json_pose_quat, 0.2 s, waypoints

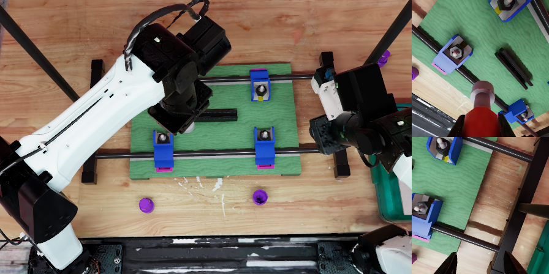R 248 -215 133, 36 13 -92, 34 -94 0, 49. L 259 61 168, 2 -2 -100, 75 -67 3, 30. Camera -7 3 846, 32 3 -95, -1 -100 -3
{"right": {"position": [0.248, -0.215, 0.133], "rotation": [0.034, -0.965, -0.171, -0.194], "gripper": 0.049}, "left": {"position": [0.259, 0.061, 0.168], "rotation": [0.014, 0.912, 0.409, 0.004], "gripper": 0.030}}

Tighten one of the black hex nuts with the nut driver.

{"right": {"rotation": [0.034, -0.965, -0.170, -0.194]}, "left": {"position": [0.259, 0.106, 0.166], "rotation": [0.004, 0.792, 0.610, -0.003], "gripper": 0.018}}
